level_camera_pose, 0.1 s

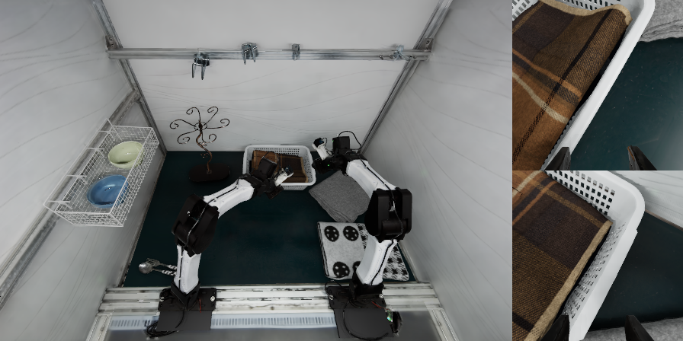R 297 735 658, -26 75 61, 88 -8 47, 43. L 101 755 542, 49 73 48, 52 20 -83, 42. Camera 893, 1 77 64, 100 -1 0
R574684415474575561588492547043 L525689386549573548552520417042

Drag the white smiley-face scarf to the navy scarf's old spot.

R585684399491579560598498518044 L534684373550570552558518420044
